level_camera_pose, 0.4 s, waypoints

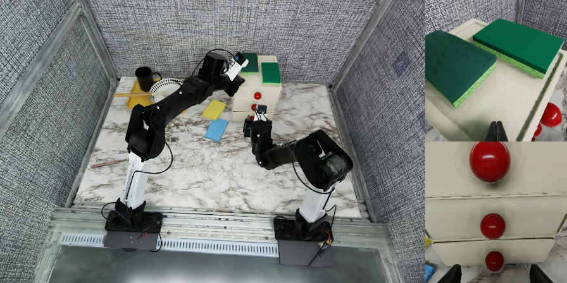R 181 782 614, 6 26 96, 100 3 -7, 60. L 115 662 708, 75 42 52, 56 3 -83, 0. Camera 900, 0 84 54, 100 0 0
R545696403506526596600503493060 L529665427575542552556503417000

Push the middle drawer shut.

R545702399505534594600497496060 L529669426575545549554501416000
